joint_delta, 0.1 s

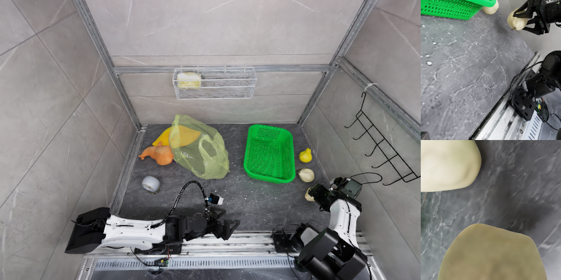R joints -45 53 29 -39 -17 8, 190 -426 86, 52 -10 -85, -66 -68 -33, 55. L joints -83 53 13 20 -15 -44, 77 -1 144, 35 -87 -33, -63 -48 61, 93. Camera -123 76 883, 64 0 -77, -1 -100 0

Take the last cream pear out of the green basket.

R481536446619425430495 L500500500500500500501
